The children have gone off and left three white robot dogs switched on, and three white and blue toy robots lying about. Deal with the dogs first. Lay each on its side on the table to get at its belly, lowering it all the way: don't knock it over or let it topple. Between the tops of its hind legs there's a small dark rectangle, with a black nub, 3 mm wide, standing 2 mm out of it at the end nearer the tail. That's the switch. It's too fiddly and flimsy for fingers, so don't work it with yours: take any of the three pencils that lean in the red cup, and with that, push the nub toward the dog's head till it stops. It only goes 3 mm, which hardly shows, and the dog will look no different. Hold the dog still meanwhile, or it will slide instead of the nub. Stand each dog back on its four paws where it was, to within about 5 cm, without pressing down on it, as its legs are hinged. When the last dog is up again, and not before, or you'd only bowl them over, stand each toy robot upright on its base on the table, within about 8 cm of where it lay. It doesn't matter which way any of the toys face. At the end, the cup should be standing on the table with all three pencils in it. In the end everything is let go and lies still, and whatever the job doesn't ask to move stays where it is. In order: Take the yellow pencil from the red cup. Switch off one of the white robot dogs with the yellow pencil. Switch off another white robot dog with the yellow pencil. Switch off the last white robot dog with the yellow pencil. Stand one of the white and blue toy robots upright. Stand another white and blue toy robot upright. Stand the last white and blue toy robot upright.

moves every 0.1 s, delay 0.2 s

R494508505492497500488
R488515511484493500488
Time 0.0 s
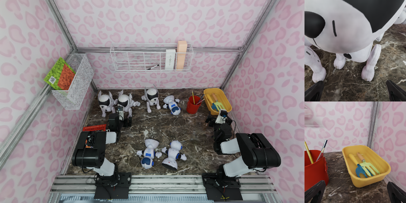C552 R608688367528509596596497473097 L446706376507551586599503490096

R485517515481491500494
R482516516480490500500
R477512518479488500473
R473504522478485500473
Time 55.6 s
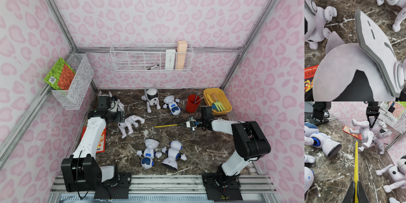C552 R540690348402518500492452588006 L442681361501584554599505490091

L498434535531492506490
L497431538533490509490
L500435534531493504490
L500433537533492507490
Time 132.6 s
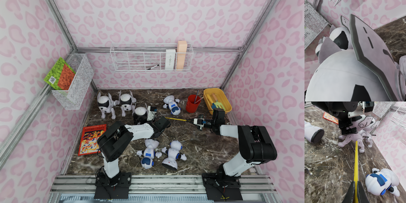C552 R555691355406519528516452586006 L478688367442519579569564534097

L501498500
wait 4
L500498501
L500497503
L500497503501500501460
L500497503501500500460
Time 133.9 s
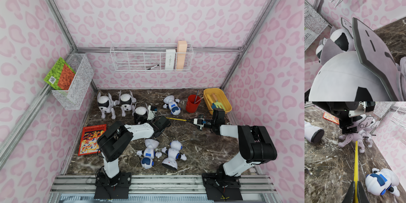C552 R555691355406519528516452586006 L478687367442519580568564534093

L499490500
L498484500
L498479500
L498473500
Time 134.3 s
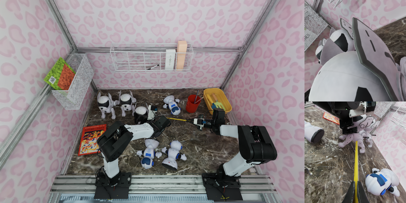C552 R555691355406519528516452586006 L479687368443520580569565533093

L499470501503499499490
L499468501503498499490
L498475501503498500490
L498482501503498500490
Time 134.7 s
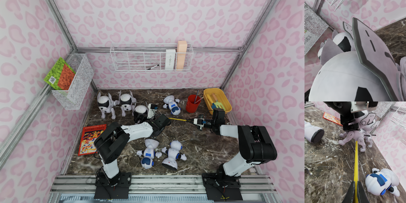C552 R555691355406519528516452586006 L479681368444521580569565531093

L497489499503498500490
L497489500504498499490
L498489501504498499490
L498488501505498498490
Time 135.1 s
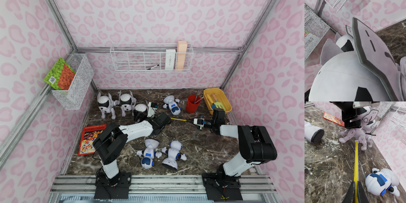C552 R555691355406519528516452586006 L479680367443521580568567531093

L498489501505498498490
L499490500504499499490
L499492500503499500490
L499495500
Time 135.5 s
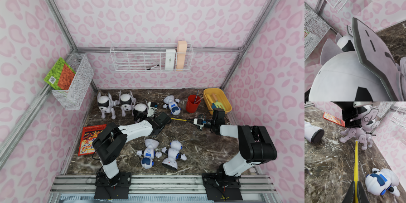C552 R555691355406519528516452586006 L479678368443521580569565532093

L499496500
L499498500
hold
hold
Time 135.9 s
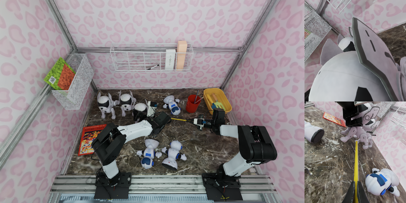C552 R555691355406519528516452586006 L478677368443520580569564534093

hold
hold
hold
hold
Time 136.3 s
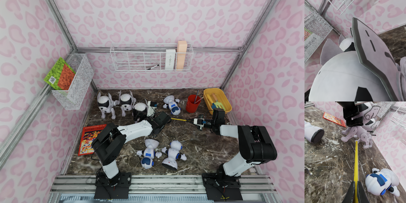C552 R555691355406519528516452586006 L478677368443519580569564534093

L505498494497507495490
L511496489495513490490
L505492485492517483490
L500492486489518479490
L494496489486518477490
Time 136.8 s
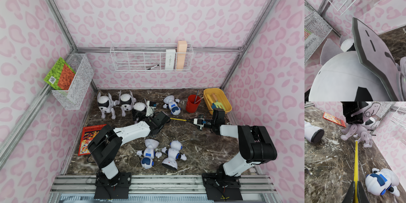C552 R555691355406519528516452586006 L477673365448523583574559530093

L490501492484518477490
L488508492482518477490
L491512491482520476490
L498516489483521475490
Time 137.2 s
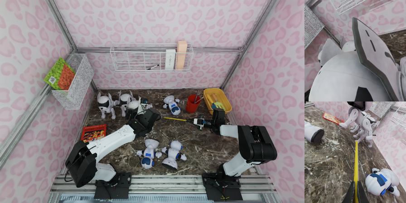C552 R555691355406519528516452586006 L470664362464538585589541520093

L503518488484523473490
L508520488485524472490
L511521488486524471490
L515522488486525470490
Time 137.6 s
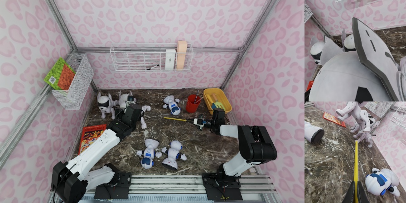C552 R555691355406519528516452586006 L459664359484554583598518507093

L517522489487525469490
L518521489487525468490
L519520489488525467490
L520518490490525467490
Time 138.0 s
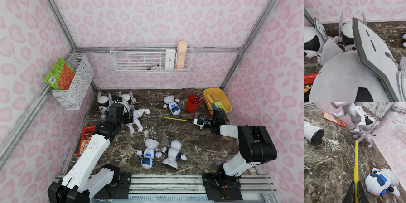C552 R555691355406519528516452586006 L453668356501564577600498500093

L520516492492524466490
L521517495493524466490
L520519497494524466490
L520523500494524466490
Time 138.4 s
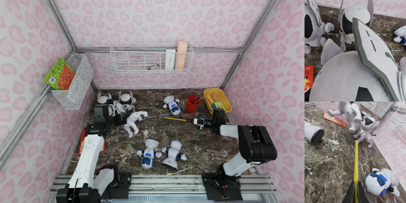C552 R555691355406519528516452586006 L446674355520570569597475496093

L519524501496524466490
L519526504497523465490
L518527505499522465490
L522514503502519470490
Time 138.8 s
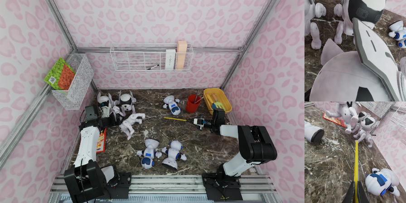C552 R555691355406519528516452586006 L442685356540571558589456494093

L521512504505515473490
L520510506507512474490
L518510507507510475490
R486501493500494500495 L519515503505508477490
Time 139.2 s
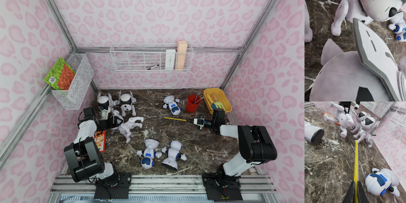C552 R555691355406519528516452586006 L440696357552569550583444490093

R473502486499488500495 L522514500506507479490
R468502484499485500495 L524510499506506480490
R463499485501484501495 L525508498505506480490
R461499487501484501495 L524506497504506481490
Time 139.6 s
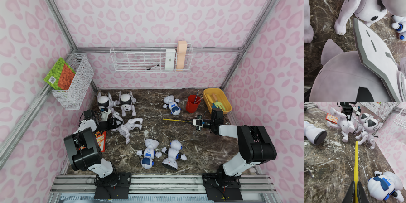C552 R548691352404520519507451587006 L439705359556567549580441489093

R466499489501486501495 L523506495503505482490
R464501495502490502495 L523511492501505483490
R463506499503495502495 L523516489499505483490
R461513500502498502495 L521514489498505484490
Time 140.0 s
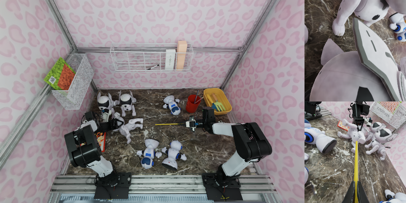C552 R537691349402519506496450586006 L440707360559563550577438487093

R462517500 L520511488497504486490
R467518502500503501495 L519508487498504488490
R471516504500504500495 L519507487498504489490
R476513504500504500495 L518507487498504489490
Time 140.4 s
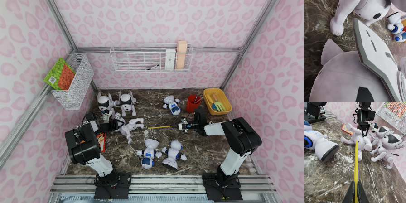C552 R525697347402518501492450586006 L440709360562560550575435486093

R481511503500503500495 L518507487497504489490
R485510503 L516506488497504490490
R487510502 L514503491497504491490
R488509502500502500495 L509500494499503494490
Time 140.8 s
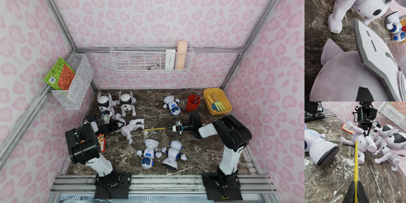C552 R520700346402518502493451587006 L442710358565558549571431486093

R489508502 L507498497500502496490
R490508502500501499495 L506498497500501496490
R490507502 L505498498500501497490
R490507502500500499495 L504498499499500497490
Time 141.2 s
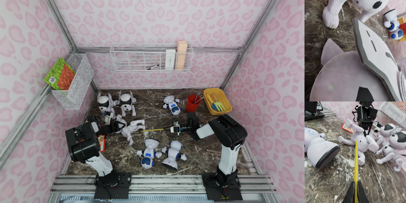C552 R518702346402518502493452587006 L443711358567557548570430485093

R491507502 L503498499
R494506503 L502498500
R495504503 L502498500
R496503503 L502498500
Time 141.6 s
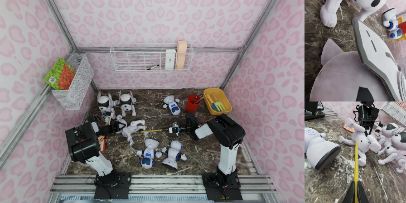C552 R516703345402519501491452587006 L444711357567556548570430484093

R496503504 L501498500
R496503503 L500498500
R496503503 L500498501
R498502502 L500498501
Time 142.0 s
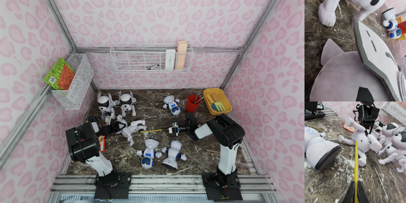C552 R515704346402519501492452587006 L444711357568556547569429485093

L500498501
L499498501
L499498501
L499498501
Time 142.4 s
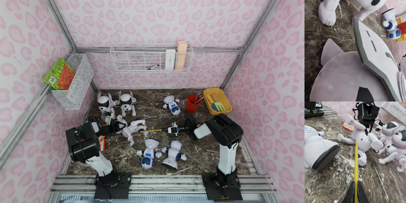C552 R515704346402519502492452587006 L444711357568556547568428486093

hold
L499498501
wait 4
L499499501
L499499502
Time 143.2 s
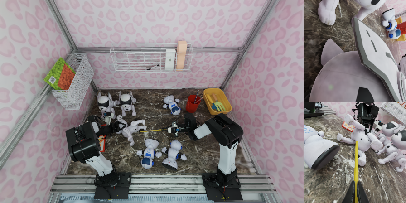C552 R515704346402519502492452587006 L445711357568556547568428487093

L499499502
L499499502
L499499502
L499499502
L499499502
L499499502
L499502502
L499505502
L500506501
L500506501
L500506500
L500506499
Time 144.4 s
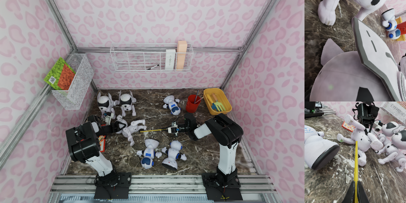C552 R515704346402519502492452587006 L444711357568556547568428486093

L500506499
L500505499
L500505498
L500505498
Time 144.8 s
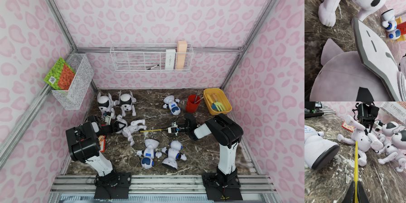C552 R515704346402519502492452587006 L444711357568555548568428485093

L501505497
L501505497
L500505497
L500505497
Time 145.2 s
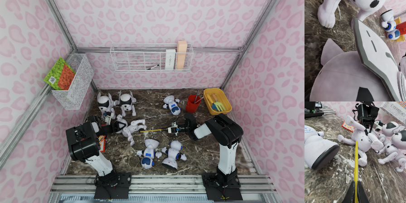C552 R515704346402519502492452587006 L445711358569554548568428484093

L500505497
L500504497
L499504497
R497498505500498500495 L499504498
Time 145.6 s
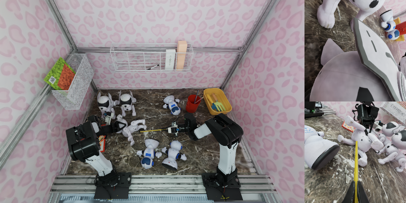C552 R515704346402519502492452587006 L445711358569554548568428484093

R495497510500496500495 L499504498
R494497511500495499495 L499504498
R495499507499495499495 L499504498
R498502504498496498495 L499504498
R498504503497496498495 L499504498
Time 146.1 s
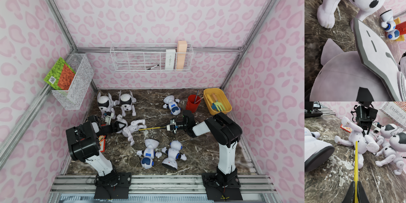C552 R512702350402519499490450586006 L445711358569554548568428484093

R498503503498496498495 L499504498
R497503502498497499495 L499504498
R496503501 L499504498
R497503499 L499504498
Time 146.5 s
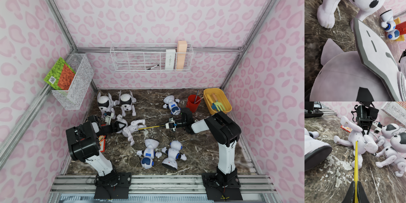C552 R511702352402520496487451586006 L445711358569554548568428484093

R498502498 L499504498
L499504498
L499504498
L499504498
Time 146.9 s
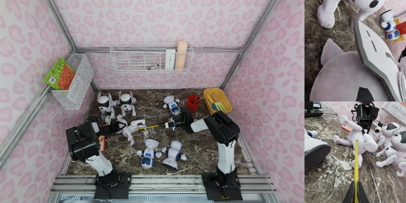C552 R511702353402520496486452587006 L445711358569554548568428484093

L499504498
L500504498
L500504498
L499504498
L499504498
L499504498
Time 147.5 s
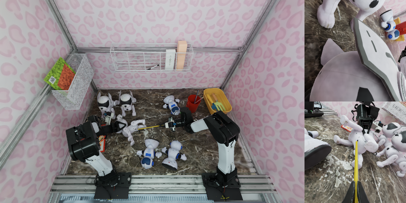C552 R511702353402520495486452587006 L445711358569554548568428484093

L499504498
R498500501 L499504498
R496500502 L499504498
R495500503 L499504498
R494501502 L499504498
R494502502 L499504498
R494502502 L499504498
